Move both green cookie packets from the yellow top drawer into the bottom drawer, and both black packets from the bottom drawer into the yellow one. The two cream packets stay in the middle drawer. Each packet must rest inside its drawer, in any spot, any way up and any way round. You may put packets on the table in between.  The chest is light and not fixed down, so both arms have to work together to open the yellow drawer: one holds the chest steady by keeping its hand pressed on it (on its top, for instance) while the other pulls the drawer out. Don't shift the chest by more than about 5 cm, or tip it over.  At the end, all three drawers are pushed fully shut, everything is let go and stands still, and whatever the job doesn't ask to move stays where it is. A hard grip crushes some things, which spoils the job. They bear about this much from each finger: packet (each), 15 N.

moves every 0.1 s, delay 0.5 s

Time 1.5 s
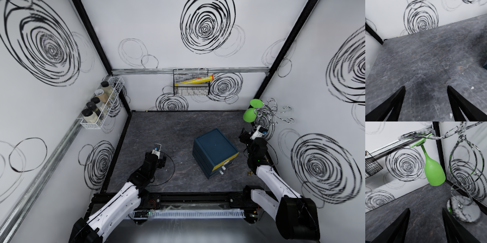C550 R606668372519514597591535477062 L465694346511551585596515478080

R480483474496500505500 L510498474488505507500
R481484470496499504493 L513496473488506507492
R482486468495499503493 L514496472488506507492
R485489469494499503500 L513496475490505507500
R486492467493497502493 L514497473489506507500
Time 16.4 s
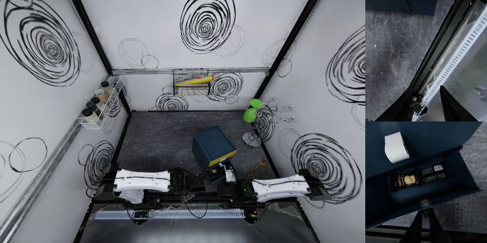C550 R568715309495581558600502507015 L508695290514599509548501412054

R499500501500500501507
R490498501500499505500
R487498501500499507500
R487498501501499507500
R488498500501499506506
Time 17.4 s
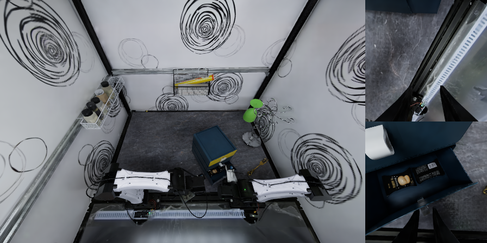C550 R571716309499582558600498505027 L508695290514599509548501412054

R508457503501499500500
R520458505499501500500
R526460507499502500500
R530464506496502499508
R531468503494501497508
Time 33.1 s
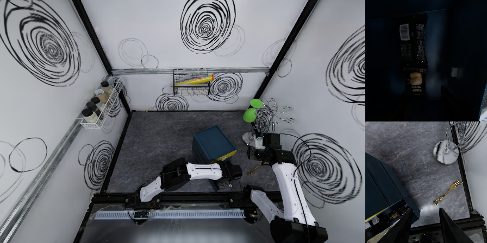C550 R605679335508587549599500483051 L561721311515598514541507409057

L494512515503499501500
L494512514503499502500
L494511514503499502500
L494511514503499502500
L493511514502499502500
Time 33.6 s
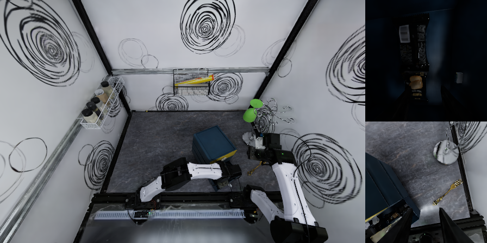C550 R605679335508587549599500483051 L561722312516598515541507409057

L493511514502499502500
L493511514502499502500
L493511514502499502500
L494511514502499502500
L493511514502499502500
L493511514502499502500
L493511514502499502500
L493511514502499502500
L493503511504499502500
L493494507505499503500
L491491510505499503500
L489489513505499503500
L489489512504499503500
L489489512504499503500
L490489512504499502500
L490489512504499502500
L490489512504499502500
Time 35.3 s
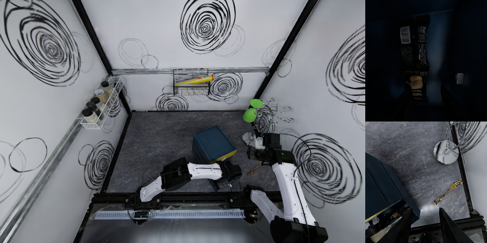C550 R605679335508587549599500483051 L562722312516597516541508409057

L490489512504499502500
L491490512504499502500
L492490511503499502500
L493490511503499501500
L496491510503499500500
L501491508503499498500
L502494507502499498500
L503497505
L502499504
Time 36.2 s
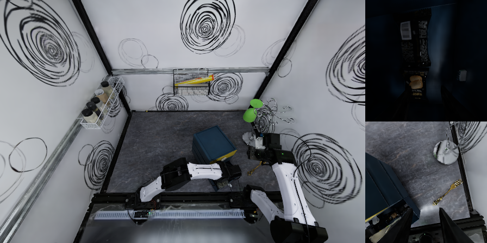C550 R605679335508587549599500483051 L560722312513598516540510409057

L503500503
L503500501
L503500500
L503500500
L503500500
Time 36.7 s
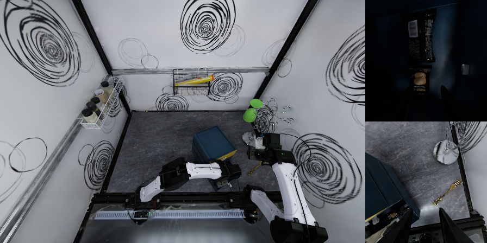C550 R605679335508587549599500483051 L558720314512598518540512409057

hold
hold
hold
L498500504503500501500
L495500509507500503500
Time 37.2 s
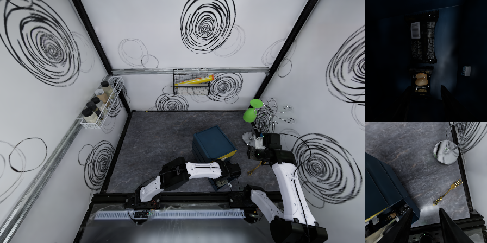C550 R605679335508587549599500483051 L559720314512597519540512409057

L495500508507500503500
L496501505505500502500
L497501502503500502500
L497502500
L498506500
L498509500
L498509499
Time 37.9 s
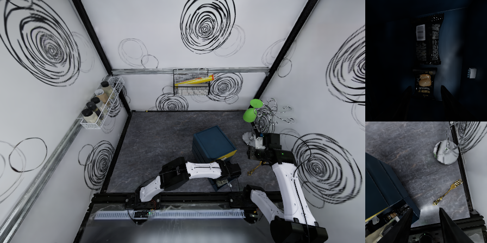C550 R605679335508587549599500483051 L558719316512597523541517410057

L498512499
L498515499
L498516499
L497519499
L496522499499501503500
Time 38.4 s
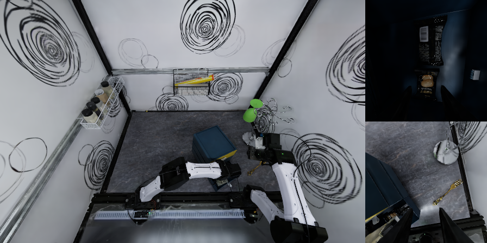C550 R605679335508587549599500483051 L559719317512596525541518411057

L495523499499501504500
L495522499499501504500
L495520499499500504500
L494520499499500504500
L493520499499500505500
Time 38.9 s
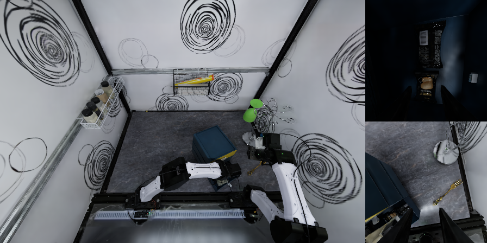C550 R605679335508587549599500483051 L560719318514596526541518411057

L493519499499500505500
L494518499499500505500
L494517499499500504500
L495513499499500503500
L496508499
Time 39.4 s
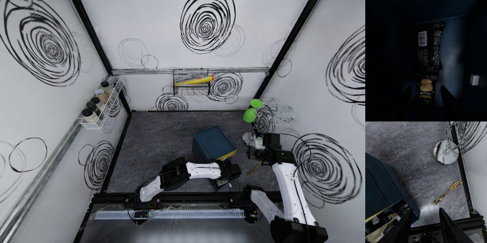C550 R605679335508587549599500483051 L560720318515595526541518410057

L496508499
L496508499
L496507499
L496508499
L496508499
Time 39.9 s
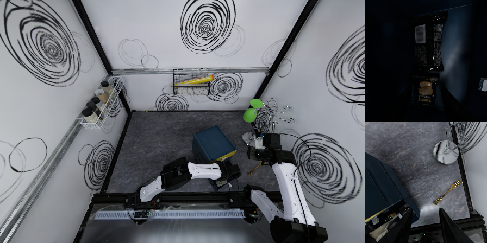C550 R605679335508587549599500483051 L559723317513596525540518410057

L496508499
L496508499
L496508499
L496508499
L496505499
L496502499
L496503499499500502495
L496504499499500502495
L496503499499500502495
L496503499499500502495
L496503499499500502495
L496503499499500502495
L496503499499500502495
L496503500499499502495
L497502500500500502495
L498502500500500501495
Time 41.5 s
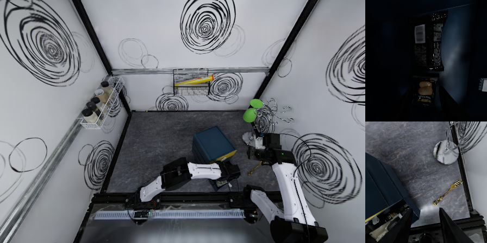C550 R605679335508587549599500483051 L559723317513596525540518410049

L498502500500499501495
L498502500500499501495
L498502500500499501495
L498501500500500501495
L498501500500500501495
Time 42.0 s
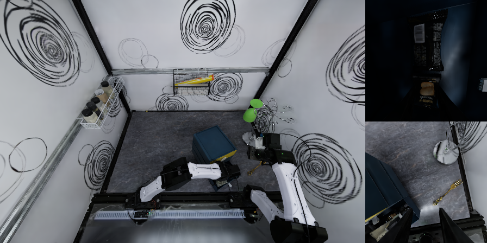C550 R605679335508587549599500483051 L559723317513596525540518410041

L498501500500500501495
L498495499500500501508
L497489498
L495474494
L494460490
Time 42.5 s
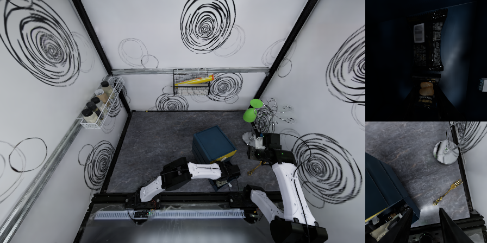C550 R605679335508587549599500483051 L559723317512596525540518410037

L495442486
L495426482
L497432483500500496500
L499443486500500495500
L499460490500500495500
